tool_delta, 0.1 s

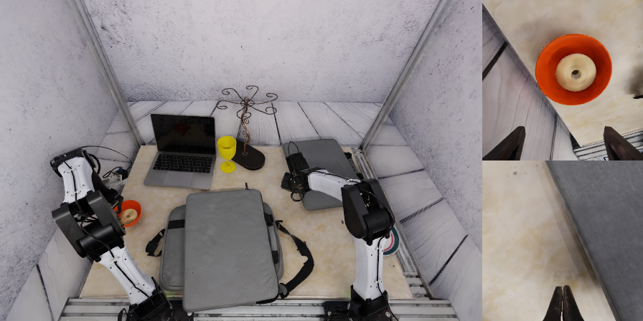R 219 842 602, -5 88 48, 95 19 -26, 0. L -462 737 433, 0 100 -1, 90 0 -43, 75. Camera 876, 1 75 66, 100 -1 0

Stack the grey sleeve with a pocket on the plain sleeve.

R525498528496501503500 L500500500500500500501
